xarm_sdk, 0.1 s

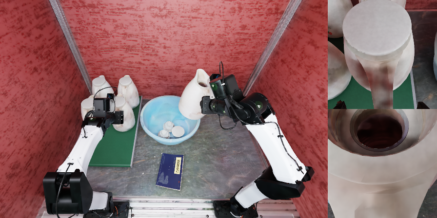R 322 -131 410, 75 14 -65, 12 -99 -7, 24. L 405 301 229, 75 -2 -67, -3 -100 -1, 67. Camera -125 66 867, 67 -3 -74, -2 -100 3
right.set_servo_cartesian([322.1, -130.7, 410.0, -173.8, -49.0, 2.2])
right.set_gripper_position(227)
left.set_servo_cartesian([404.6, 300.9, 228.8, -179.1, -48.2, -2.5])
left.set_gripper_position(631)

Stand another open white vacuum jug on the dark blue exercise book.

right.set_servo_cartesian([293.3, -120.0, 391.4, -178.6, -47.4, 4.9])
right.set_gripper_position(0)
left.set_servo_cartesian([387.2, 299.8, 214.9, -179.3, -42.7, -2.9])
left.set_gripper_position(642)
